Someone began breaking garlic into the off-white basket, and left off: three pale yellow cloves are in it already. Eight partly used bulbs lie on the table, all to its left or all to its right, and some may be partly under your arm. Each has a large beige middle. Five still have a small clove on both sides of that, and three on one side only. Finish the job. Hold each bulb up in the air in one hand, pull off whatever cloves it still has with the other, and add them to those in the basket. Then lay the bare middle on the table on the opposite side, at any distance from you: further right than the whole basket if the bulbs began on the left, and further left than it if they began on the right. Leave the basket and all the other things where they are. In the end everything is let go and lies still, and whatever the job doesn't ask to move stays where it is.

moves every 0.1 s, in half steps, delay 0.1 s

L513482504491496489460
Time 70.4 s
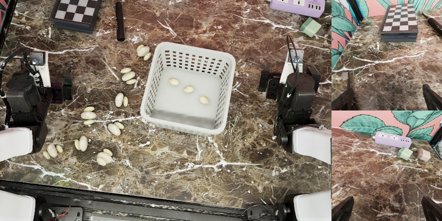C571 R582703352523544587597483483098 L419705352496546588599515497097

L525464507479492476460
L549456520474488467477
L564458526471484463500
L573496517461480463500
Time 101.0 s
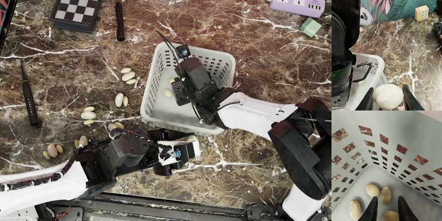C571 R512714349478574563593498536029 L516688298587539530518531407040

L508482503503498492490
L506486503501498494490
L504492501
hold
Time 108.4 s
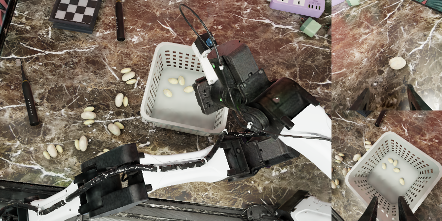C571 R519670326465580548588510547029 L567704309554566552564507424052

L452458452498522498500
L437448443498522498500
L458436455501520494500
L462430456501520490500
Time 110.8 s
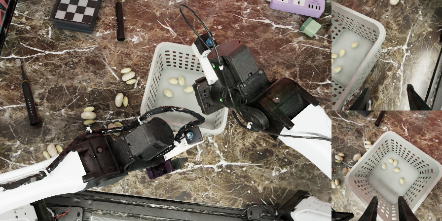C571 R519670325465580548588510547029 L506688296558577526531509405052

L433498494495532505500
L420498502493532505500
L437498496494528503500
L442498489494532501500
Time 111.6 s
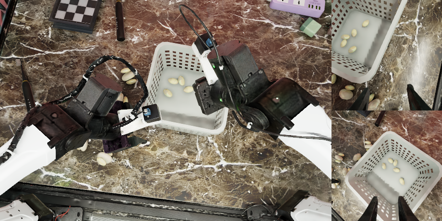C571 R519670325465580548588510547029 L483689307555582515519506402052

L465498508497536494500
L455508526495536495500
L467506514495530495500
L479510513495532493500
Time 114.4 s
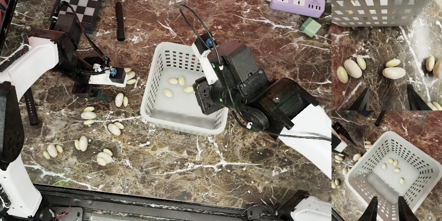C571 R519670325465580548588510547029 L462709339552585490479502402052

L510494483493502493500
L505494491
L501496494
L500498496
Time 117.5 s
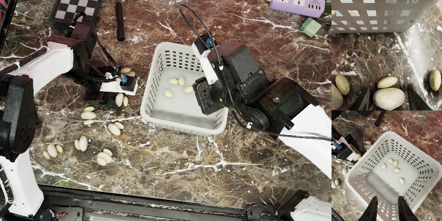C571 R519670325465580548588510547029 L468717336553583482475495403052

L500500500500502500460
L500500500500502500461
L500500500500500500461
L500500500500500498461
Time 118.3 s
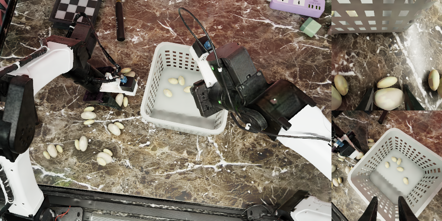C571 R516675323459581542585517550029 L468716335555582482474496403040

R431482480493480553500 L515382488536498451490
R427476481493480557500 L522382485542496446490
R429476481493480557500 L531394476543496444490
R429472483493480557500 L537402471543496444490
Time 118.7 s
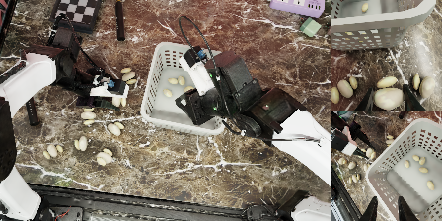C571 R508678319441574532576536555029 L469704330568573492477511403040

R430468485493480557500 L539402471545494444490
R432470486491478556500 L539400477550492445490
R447470493495484543500 L533414494541494457490
R453474494495484539500 L532416498539494459490
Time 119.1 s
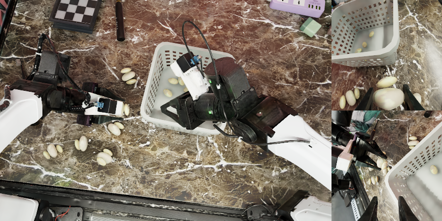C571 R499679315424561522560555557029 L472696321582557506485531406041

R457474493495486537500 L532420500536496463490
R459478491494484535500 L529426486534496466490
R467482494495488527500 L524428495531498470490
R471480498501490522500 L520430500529498472490
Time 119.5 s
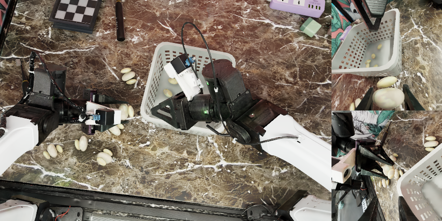C571 R494679314415551514549566557029 L475690318588545515493543410041

R476480503502494518500 L516438500527496474490
R478484503504494514500 L516442496525498477490
R480490502503496510500 L514442496526498479490
R480490500503494510500 L514442498526498481490
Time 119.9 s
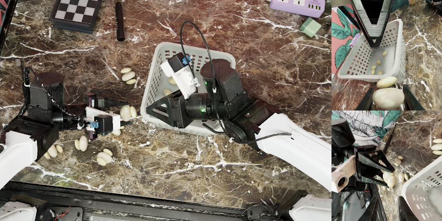C571 R491678314412545512544569557029 L477687316591537520499549413041

R482490500503496510500 L512444497526498481490
R482492500503496508500 L511446495526498483490
R484490498503496508500 L508450501524498485490
R488490499503496506500 L505456505521498487490
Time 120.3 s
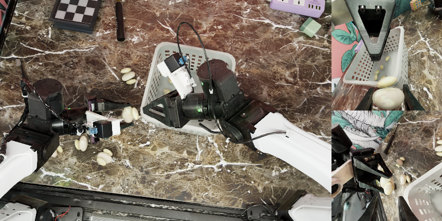C571 R489679314411544512542570558029 L479684314593530522503553415041

R492490501503496506500 L503460510517496490490
R494488501503498506500 L501466508515498492490
R494488501503498506500 L501468506515498494490
R494488501503498506500 L501470506515498494490
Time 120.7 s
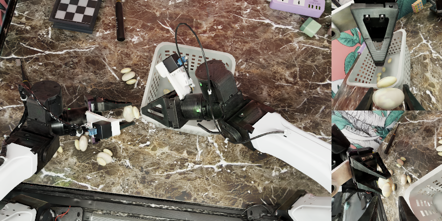C571 R488679314411544511542570558029 L479683314593527523504555417041

R496490500 L500474504513498494490
R498494498 L500482504510498497490
L500492502
hold
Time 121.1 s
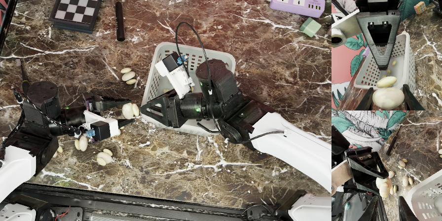C571 R487677314410541511539570559029 L479679315594523525507560420041

hold
hold
hold
R490504499498498502500
R482506500
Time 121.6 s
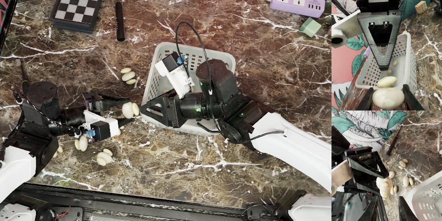C571 R487677314409541511539571559029 L479679315594523526507561421041

R476508501499496506500
R478504501501498506500
R480496502503498508500
R482494502503498508500
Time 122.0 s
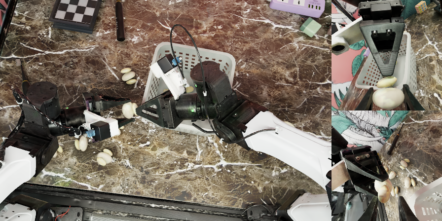C571 R484679314409540509537572559029 L479679315594523526507561421041

R482498502501498506500
R482502502501500506500
R486500502
R490496503
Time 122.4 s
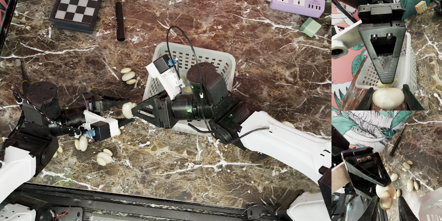C571 R482680314408537508534573559029 L479679315594523526507561421041

R497496504
R499498504
hold
hold
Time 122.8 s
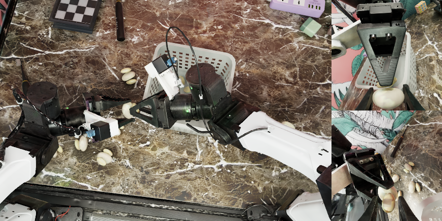C571 R481679314407536508533573560029 L479679315594524526507560421041

hold
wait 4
R500500502500500500472
R500500502500500500472
R498498498500498500484
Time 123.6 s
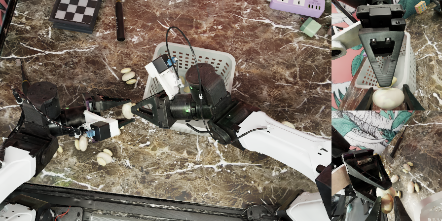C571 R481680314407536509534573559017 L479679315594524526507560420041

R498498498500498500484
R498498500500498500484
R510494499 L494502503501510488490
R522490497 L490502503503522473490
R540486497 L488502501505532461490
R553478491 L484500500505534457490
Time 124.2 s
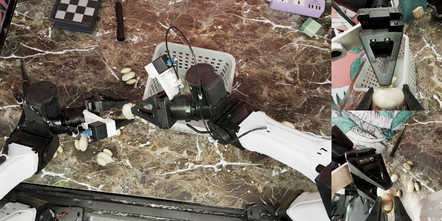C571 R482680314408537508535573558017 L479680315597517519505561421041

R567468490 L482492500504522465490
R569464489504498503490 L489472495511518474490
R566488510508502487490 L497454490522514483490
R568512532508508469490 L497462492519510490490
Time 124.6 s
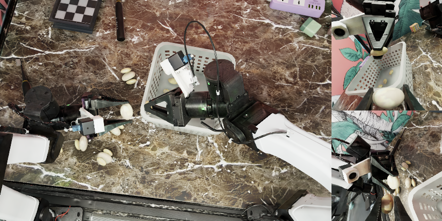C571 R491675315407536510534572560017 L477682315600501509507558419041

R552518528506508471490 L496480499509504495490
R540518543508508471490 L496494502
R535528556510510470490 L497500504
R536536580512512466490 L497502506
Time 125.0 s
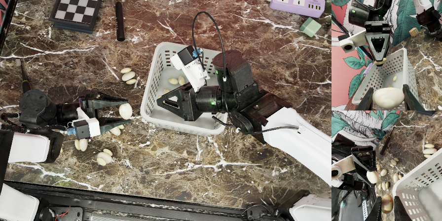C571 R497678321413547515546565560017 L477680315600498507506561421041

R532530563509510473490 L497502504
R527540557508510471490 L515498494494500503490
R525550553510510468490 L534494484491500507490
R524560565512512466490 L549492474487500510490
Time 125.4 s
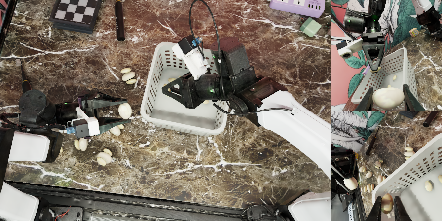C571 R500684329420557520555558560017 L478680314600499506506560420041

R523546552509512473490 L538492481491498509490
R521552542511512472490 L544502482487494512490
R517556538512512470490 L554506479483492512490
R511572541514514466490 L570498467486494514490
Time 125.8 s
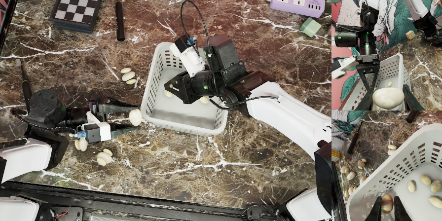C571 R502695336431568526567546558017 L486678308600503504501555417041

R508554535511510474490 L550496480491492511490
R501546528512506484490 L551498488489488511490
R499540526513504492490 L559498489488488514490
R495550523511504495490 L576494476488490514490
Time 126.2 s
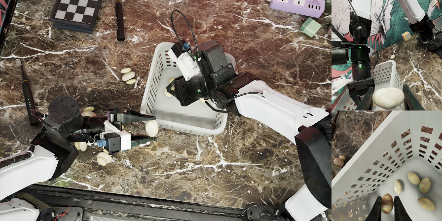C571 R503705339439574529573538556017 L494678303600508503498551414041

R497554510507502495490 L580492476488490514490
R499548506503502496490 L578496482488486514490
R501534506 L577500486488484514490
R501518508 L579506488488484514490
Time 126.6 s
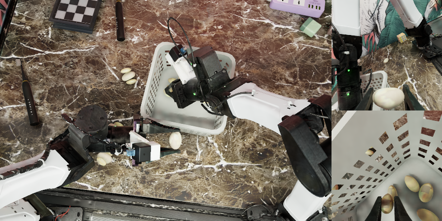C571 R502712340441575531574535557017 L508677296599514501495546411041

R502510504 L582514492486486514490
R504508500 L584516492486486514490
R504508498501500496514 L584516492488486514490
R506510497500500496513 L583514490487486512490
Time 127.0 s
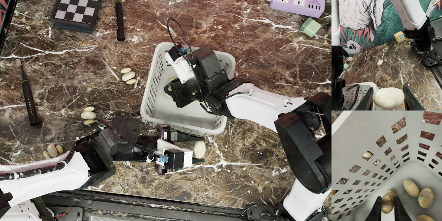C571 R501713341440573533574535557017 L521680292598521502493539408041

R505510495500500496512 L583514490489488511490
R509486495 L584514492489488511490
R511464493 L586514491489488511490
R513440492 L586514491489488511490
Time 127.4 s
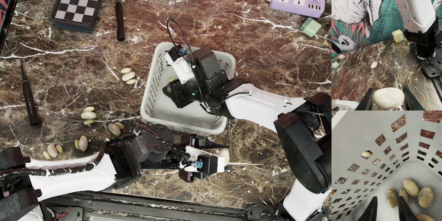C571 R502714341441574532575534557029 L535683288596527503494532406041

R513408494502502498500 L584518498489490511490
R514384498506502497500 L581522502490490513490
R516374498508504497500 L579524506490490513490
R515404494505502495500 L557518503491492511490
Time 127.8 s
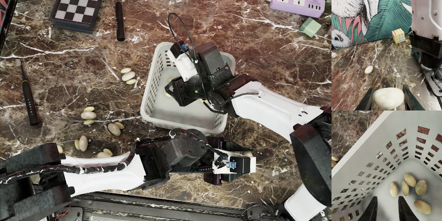C571 R503704340443575533576533556029 L549686287594533504495526404041

R526416481501504492500 L557520505491494511490
R533422472501504490500 L562524508491494511490
R538408465501504488500 L576526515491494511490
R529414474505504491500 L559524507493496511490
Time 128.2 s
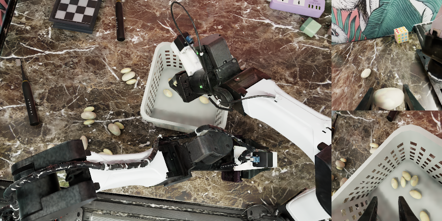C571 R506693338446577534578530555029 L559690289593537505497521402041

R533414470505504493500 L555526507491496511490
R541424461503504490500 L560526511491496511490
R552422451502504488500 L574528515491496511490
R540428463503504492500 L556526509493496511490
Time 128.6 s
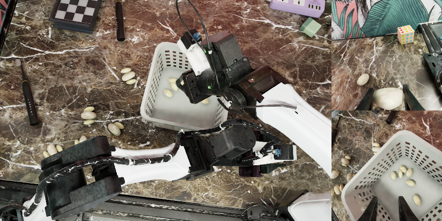C571 R511683333450579537580526554029 L569693293591541505499516401041

R538434465505504491500 L553532507492496513490
R538446463503504492500 L559536507490496515490
R541446459503504490500 L576536513490496513490
R533450470503504494500 L572552511488494518490
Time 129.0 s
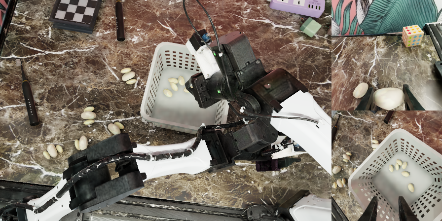C571 R516676328454580538582522553029 L580697296589544505500511401041

R520458481505502495500 L562562508488494520490
R511470491 L551564504488494520490
R507476493 L532552498492496517490
R505474495 L515548494494496515490
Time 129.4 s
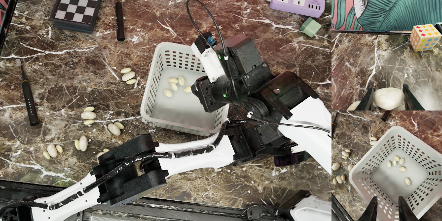C571 R519674326457582539583519552029 L591705300587549505503505400041

R506472497 L507544491496498513490
R504474498 L507538491495498509490
R502480498 L509536491497498508490
R502490500 L507524489499498506490
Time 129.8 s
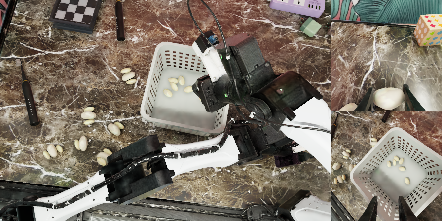C571 R519671325457581540583519552029 L592711300584554504505501400041

L507518489
L505514489500500504490
L505516489
L505520489
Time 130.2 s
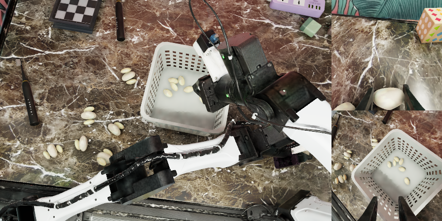C571 R519670325457581540583518552029 L592714300583556504506499400041

L503522490502502504490
L503520490
L505514489502502504515
L505512489502502504515
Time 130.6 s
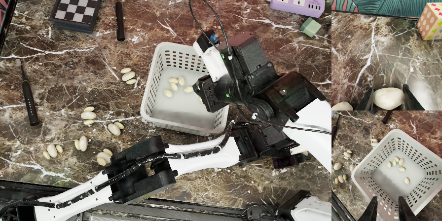C571 R519670325457581540583518552029 L591716300582557504506499400041

L505510489504502503514
L505508489
L505506491
L505506491
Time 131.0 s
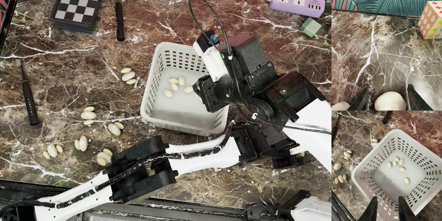C571 R519670325457581540583518552029 L592716300582557504506499400054

L505506491
L501506494
L500504498
hold
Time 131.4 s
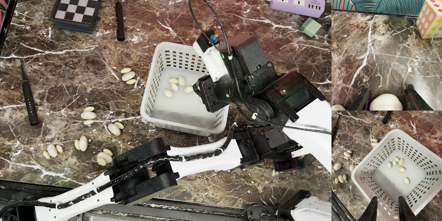C571 R519670325457581540583518552029 L592717298582558504505500400054

hold
hold
hold
L494466501498498500500
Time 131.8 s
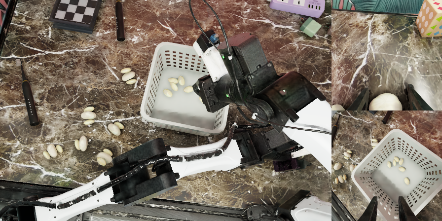C571 R519670325457581540583518552029 L592717298581558504505501400054

L488434498496496502500
L461424493495492505500
L440404489495488505500
L422394486493486505500
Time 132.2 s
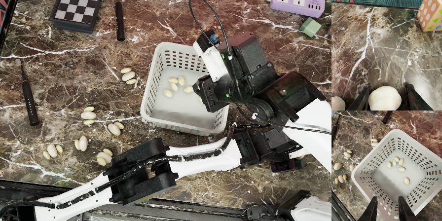C571 R519670325457581540583518552029 L588718297578563504506499400054

L448402490496488499500
L444426489496488499500
L432458484494486503500
L408478477491486507500
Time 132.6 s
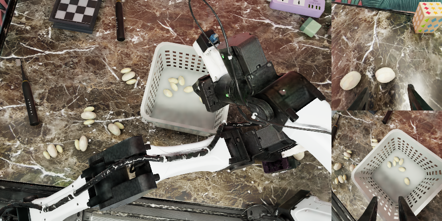C571 R519670325457581540583518552029 L578708296575566507512498401054

L435464482494488499500
L444446485497486494500
L444438487499486492500
L425446481497484494500
